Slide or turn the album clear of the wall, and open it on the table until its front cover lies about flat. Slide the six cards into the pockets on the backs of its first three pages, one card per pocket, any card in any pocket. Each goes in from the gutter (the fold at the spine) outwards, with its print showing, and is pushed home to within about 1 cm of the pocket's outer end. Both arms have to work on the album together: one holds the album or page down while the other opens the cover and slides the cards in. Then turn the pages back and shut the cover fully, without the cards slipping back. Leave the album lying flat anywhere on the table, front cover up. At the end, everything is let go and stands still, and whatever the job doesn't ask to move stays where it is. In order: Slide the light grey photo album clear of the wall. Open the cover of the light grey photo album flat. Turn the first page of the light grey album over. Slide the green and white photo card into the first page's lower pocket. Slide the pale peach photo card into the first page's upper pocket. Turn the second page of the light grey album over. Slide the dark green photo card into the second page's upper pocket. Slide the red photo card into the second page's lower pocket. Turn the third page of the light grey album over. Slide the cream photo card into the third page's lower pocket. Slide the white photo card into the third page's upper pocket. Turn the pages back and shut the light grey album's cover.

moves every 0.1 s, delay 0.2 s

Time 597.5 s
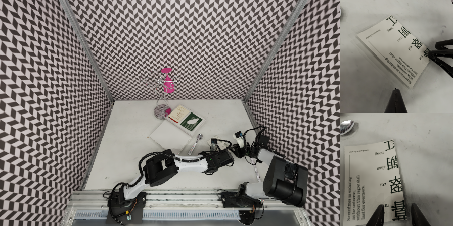C551 R597713348458572556587513548033 L571709334539571559592465481000

R497495500501499503500
R498497500
hold
hold
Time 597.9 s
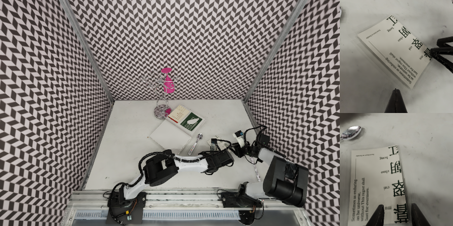C551 R596711349455570556585514551033 L571709334539571559592465481000

hold
hold
R501508506500495499500 L507508503500495500500
R500515511500491499500 L512515506500491500500
R500518513500489499500 L513518507500490500500
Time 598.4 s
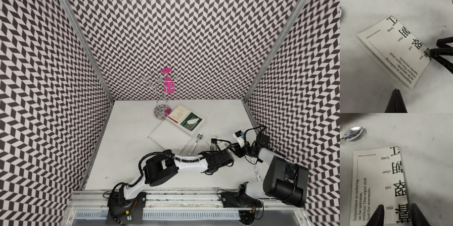C551 R596711349454569556585515551033 L571709334539570559592464482000

R499516508502491499500 L505517504499492501500
R498511505503494498500 L498512502500495501500
R498510503503496498500 L498507503500497500500
R497511501503497499500 L500506503
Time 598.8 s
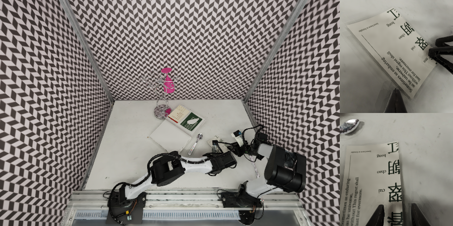C551 R597716351450570550581517557033 L575716335535571561593464488000

R497513499 L501509503
R495514497 L501511503
R495512496 L500509503
R495510496 L501507504
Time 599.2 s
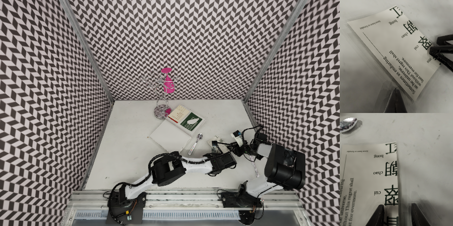C551 R597717353450569552580515558033 L575717336535571561593464489000

R495510496 L502506504
R495510495 L502508505
R495509495 L502509505
R495509494 L501509504
